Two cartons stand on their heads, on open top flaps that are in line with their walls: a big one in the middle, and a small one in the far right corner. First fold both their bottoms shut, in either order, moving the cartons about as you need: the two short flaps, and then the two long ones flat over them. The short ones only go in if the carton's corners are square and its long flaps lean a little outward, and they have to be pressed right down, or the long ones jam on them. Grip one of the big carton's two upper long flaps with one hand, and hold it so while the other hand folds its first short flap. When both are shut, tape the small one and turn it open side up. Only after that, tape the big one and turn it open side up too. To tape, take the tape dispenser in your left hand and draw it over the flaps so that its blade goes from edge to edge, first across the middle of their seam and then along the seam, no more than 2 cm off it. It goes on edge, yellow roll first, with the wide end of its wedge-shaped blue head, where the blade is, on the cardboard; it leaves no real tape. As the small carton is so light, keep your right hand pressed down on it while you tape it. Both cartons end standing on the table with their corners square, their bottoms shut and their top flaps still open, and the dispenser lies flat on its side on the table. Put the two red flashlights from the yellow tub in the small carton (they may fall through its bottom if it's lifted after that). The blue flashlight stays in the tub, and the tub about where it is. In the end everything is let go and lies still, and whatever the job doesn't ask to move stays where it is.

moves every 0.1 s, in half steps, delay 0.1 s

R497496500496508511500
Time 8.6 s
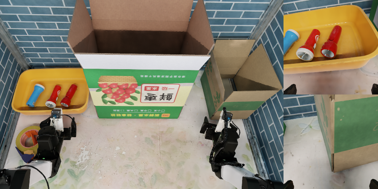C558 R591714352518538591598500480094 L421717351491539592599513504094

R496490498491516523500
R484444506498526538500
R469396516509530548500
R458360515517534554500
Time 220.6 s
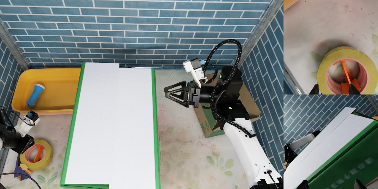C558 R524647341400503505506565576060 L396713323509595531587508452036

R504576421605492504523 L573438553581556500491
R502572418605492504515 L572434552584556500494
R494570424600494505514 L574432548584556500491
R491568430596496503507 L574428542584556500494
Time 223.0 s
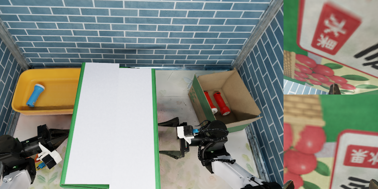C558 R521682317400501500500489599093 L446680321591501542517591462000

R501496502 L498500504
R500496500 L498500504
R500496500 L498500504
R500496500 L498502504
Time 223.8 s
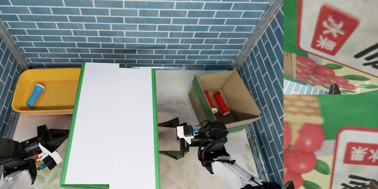C558 R521682317400501500500489599093 L446680321590500543517592464000

hold
hold
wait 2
R493492495503500500500 L499496511501494502500
R489488491506500500500 L498494523501490502500
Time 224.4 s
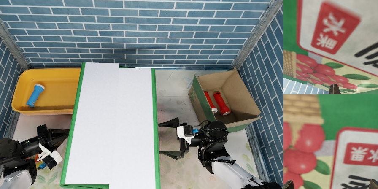C558 R521681317400501500500489599093 L445680321590500544518592464000

R483488480 L507482530507492502500
R475492474 L515470537512496505500
R478502477503500500500 L517472527512500505500
R483512483 L514482520508500504500
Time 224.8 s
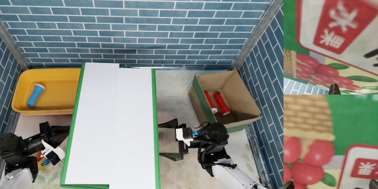C558 R518677313400500498499485599093 L448678325589500545518592465000

R487520490496500498500 L516494500504506502500
R485518494 L523496486504514502500
R481514495 L529494476504518502500
R476514494499498498500 L534496466504522502500
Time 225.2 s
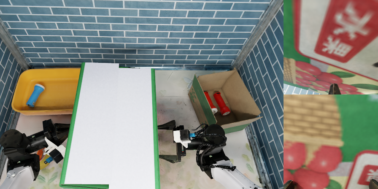C558 R517678313400500499499485599093 L450678325590500543517592465000

R475512495 L534496463504522502500
R475510495 L536496459504524502500
R476508494500500500500 L535494458504524502500
R478506492 L538494455501526502500
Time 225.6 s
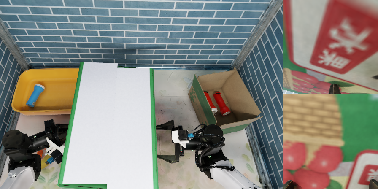C558 R516678313400500499500486599093 L451678325590499543517592465000

R479508491500502500500 L538494452501528502500
R480510488 L539492449503530503500
R483508486 L539492449503532503500
R483508486 L537492448503532503500
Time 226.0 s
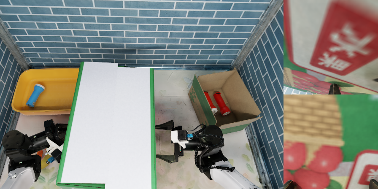C558 R515678313400499501501486599093 L451678326589499545519591464000

R492510491500496500500 L527498451503528503500
R500512497500494500500 L517502452503524503500
R506514508 L506506454501518502500
R514514520499498498500 L495510457500514503500
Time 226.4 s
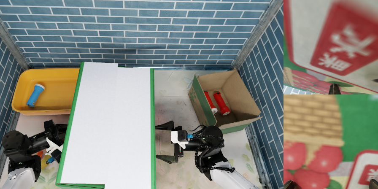C558 R515678313400499501501485599093 L451679324590500544519591463000

R519518523496502498500 L489508468503508503500
R522518523496504498500 L483502480505504503500
R515518518 L484500487505500503500
R512516514496502498500 L485498489505500503500
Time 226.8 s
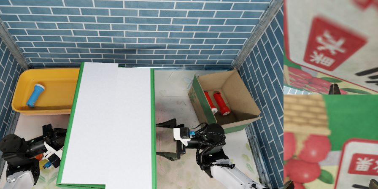C558 R518680317400500504504488599093 L449680322590500543518591462000

R506510508 L492498491
R504506505 L497496490505502503500
R501506502 L498496488505504503500
R500506503 L499494490504504502500
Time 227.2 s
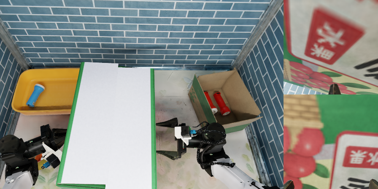C558 R519680317400500505504488599093 L448680322590500545518591462000

R500506503 L499494490504504502500
R500506503 L499494490504504502500
R501504502 L499496490504504502500
L501496492
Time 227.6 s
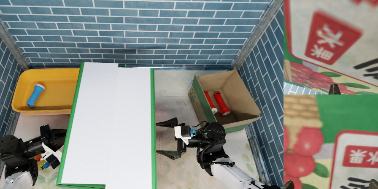C558 R519681317400501504504489599093 L448680321590500544518591463000

L502498496
hold
hold
hold
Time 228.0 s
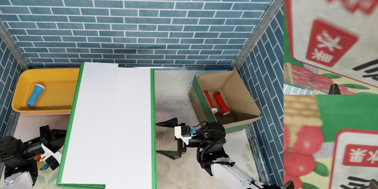C558 R519681317400501504504489599093 L448680320590500543517592464000

hold
R490500503 L502500506499496498500
R482500507500502500500 L503502510499492498500
R470500507 L511500504499496498500
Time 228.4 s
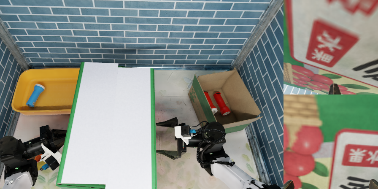C558 R519681318400501504503489599093 L448680320590500543517592464000

R460498502500500500500 L517498499
R462498498500496500500 L527498483500510500500
R469498494500496500500 L532500470500518500500
R477500491500494500500 L531504472497520500500
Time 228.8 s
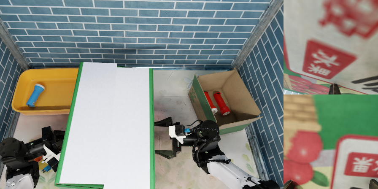C558 R514681318400501501501489599093 L450679319591500542517592465000

R474500485500492500500 L536504465497526500500
R473500483500492500500 L537504464497528500500
R472500482500492500500 L542504463498528501500
R472500482500492500500 L542504463498530501500
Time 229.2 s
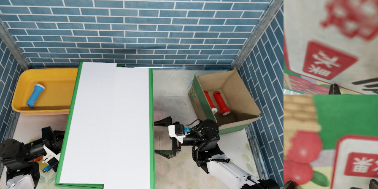C558 R514681318400501501501489599093 L450679319590500543518592464000

R472500482500492500500 L542504463500530503500
R472498482500492500500 L540504461500530503500
R472498482500492500500 L542504463500530503500
R472500482500492500500 L540504464500530503500
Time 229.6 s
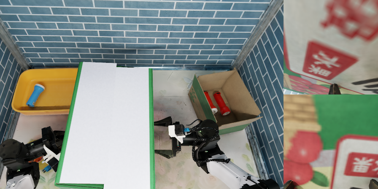C558 R514681318400501501501489599093 L450679319590500543518592464000

R472500482500492500500 L542504463500530503500
R472498482500492500500 L540504461498530501500
R472498482500492500500 L540504461498530501500
R472498482500492500500 L542504463498530501500
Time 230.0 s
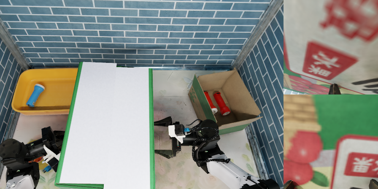C558 R514681318400501501501489599093 L450679319590500544518592464000

R472498482500492500500 L542504463498530501500
R472498485500492500500 L542504457496530501500
R470498486497490500500 L543502451493530498500
R468486490493490498500 L545478444494530500500
R467474491490490498500 L547452437498530501500
R467448489487490497500 L547426435500534503500
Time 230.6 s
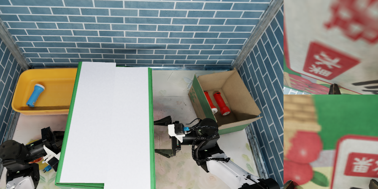C558 R514680318400501500499490599093 L450678319588499547521590462000

R470428483486492499500 L550408435500538503500
R472402479482494500500 L552400438490542501500
R474382478480496501500 L551402439478542495500
R476378481472496500500 L552410441464542491500
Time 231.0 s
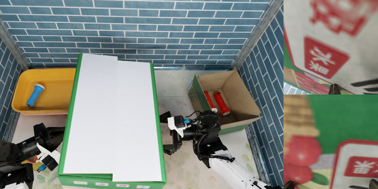C558 R514672319400503497497499600093 L450663318587498549522591465000

R479386481464496501500 L552420441456542488500
R483410483453496500500 L553444448443544482500
R487430482448494500500 L555464454438544479500
R490448488443496501500 L558478457435544476500
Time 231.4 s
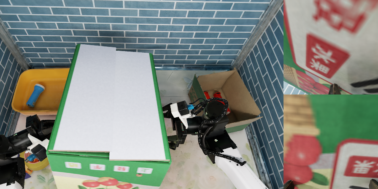C558 R514657318400502495495520598093 L450650318587499549531579447000

R489456491442496499500 L558480460437542477500
R486466493442496499500 L556480458441540479500
R486470496445496499500 L556476458444540479500
R486474499448496500500 L556480458444540479500
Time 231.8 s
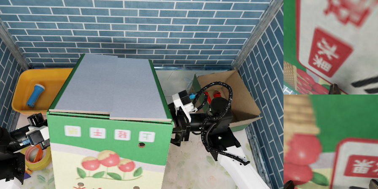C558 R516654319400502494496545589093 L451649320589500546538556427000

R487476503449498501500 L558484460444540479500
R486486502446500501500 L556478458446538480500
R487496500443502501500 L558474457446538480500
R487500497442504502500 L558470457449538480500
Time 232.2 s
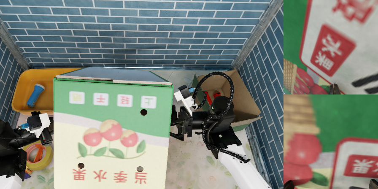C558 R517653320400501494496572570093 L453651321590502544543521412000

R489504499440504503500 L558468457449540480500
R489508499440506503500 L558468457452540480500
R489506499442508502500 L558470457456540482500
R487516497444508502500 L556488458456538482500
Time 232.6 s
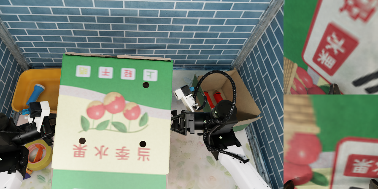C558 R519654321400499496497587549093 L455651322591502542542492410000

R486524496444506502500 L556508461456538482500
R488540492443504501500 L556524461456538482500
R487548487443500501500 L556538464456538482500
R486558486442498499500 L555546467453538482500
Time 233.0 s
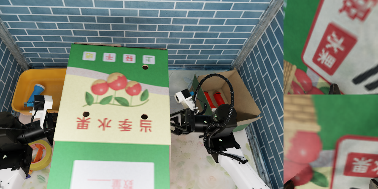C558 R521660323400500502500598520093 L457656323592503539537463415000

R486564486442498496500 L555548467452536483500
R486558480436498496500 L556540464449536483500
R488552476431498492500 L556530461448534481500
R485518476435498494500 L555506459448534481500
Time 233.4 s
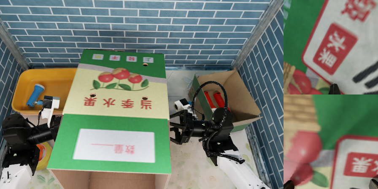C558 R523671323400503504502599485093 L458668325593504537529431434000

R484486477444500495500 L553488461448534481500
R481472477448500494500 L552480459451532481500
R476466478451500494500 L549482459451532481500
R475474476451498494500 L549488459448532481500
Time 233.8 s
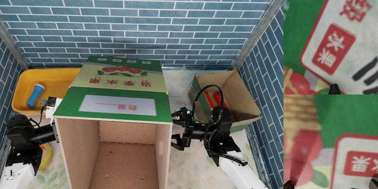C558 R523672323401508507503589454093 L459670326593504536521411458000

R473480471450496493500 L549494456445532481500
R472486469447494492500 L549496456442532481500
R470488465444490492500 L548496455442532481500
R468488462442488493500 L547498456441532479500
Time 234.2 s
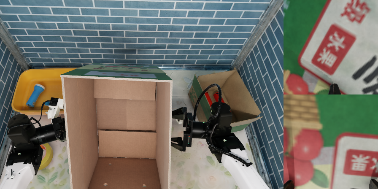C558 R524672323401514509504572430093 L459671326593505536510401486000

R465490461442486493500 L547498456441530479500
R465494461444484495500 L547498456444530479500
R464494463445484497500 L548496457448530481500
R465494461446480501500 L546498459453532482500
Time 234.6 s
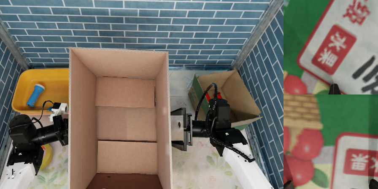C558 R524673323402520507504551414093 L459673326593505536500401515000

R464496460445478507500 L546500461459532482500
R464504463448478510500 L546512461462532482500
R465508464451478513500 L546518459465532483500
R467524467459480513500 L543528461476530486500
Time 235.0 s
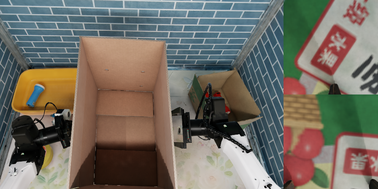C558 R524677324403525503504526403093 L459677327593506536490409541000

R471538472469480516500 L542534463488530489500
R472548476484482516500 L537544466500528494500
R475556479497484515500 L533552467509526498500
R476548478504486515500 L533544467516526500500
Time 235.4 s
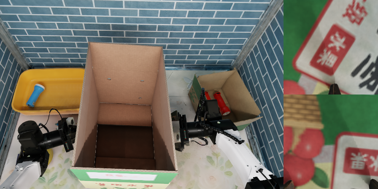C558 R524688325404527499503508400093 L459687327593506536484418555000

R478538480507486515500 L531538469518524500500
R479530481506488513500 L531532472518524500500
R479528481505488512500 L529528473517522499500
R483524483505490509500 L526522475516520500500
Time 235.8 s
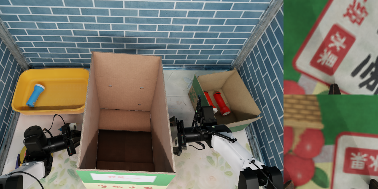C558 R524698324404527498503506400093 L459698326593507536483420557000

R486522483502492506500 L523516478513518500500
R493518480498494501500 L517510480511516501500
R499522474492496499500 L513510481508514501500
R506508485496496501500 L506500479508516501500
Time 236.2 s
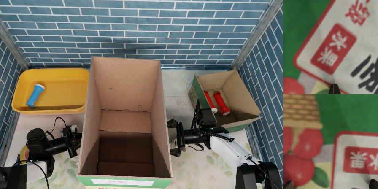C558 R524702324404528499504507400093 L459702326593507536484420558000

R512496495501496502500 L497494481507516499500
R515494503504498502500 L492494484506512500500
R516490507506500500500 L488490489506508500500
R514494504 L486486499508504501500
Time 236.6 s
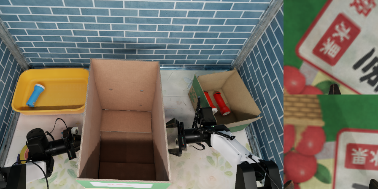C558 R526702325404529499504510401093 L459703323595506531486421559000

R511498501500500503500 L488486505511502501500
R506500498 L492488506510502502500
R502502493 L497488505510502502500
R498500491 L497488505510504502500
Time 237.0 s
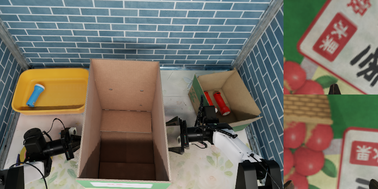C558 R528702326404529501503512401093 L457702323595506532485421559000

R498500491 L498488504511502501500
R498500491 L498488504511502501500
R498500491 L498488504511502501500
R498500491 L500494503507502502500
